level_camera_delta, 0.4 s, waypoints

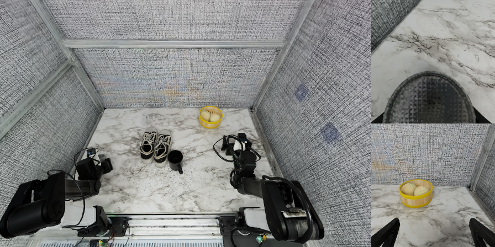R 251 632 426, 2 7 100, 100 -3 -2, 91. L -469 769 354, -29 57 77, 94 0 35, 66. Camera 800, 0 77 64, 100 0 0

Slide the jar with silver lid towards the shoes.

R500500500 L513478497499504500494
